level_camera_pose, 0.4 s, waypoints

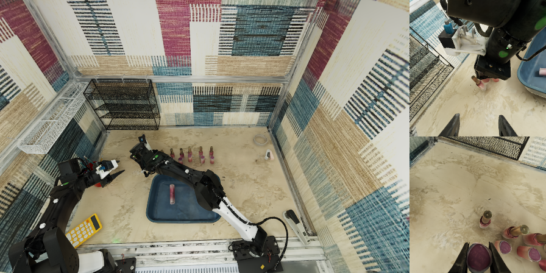R -282 776 544, -33 65 69, 90 0 43, 24. L -374 702 429, 60 38 70, 51 49 -71, 45. Camera 911, 1 75 66, 100 -2 0
R430694386467565569590500543024 L406676357560538570551549429045

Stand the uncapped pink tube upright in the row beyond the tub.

R429710390470566569591498541000 L405678350563543565543551425044
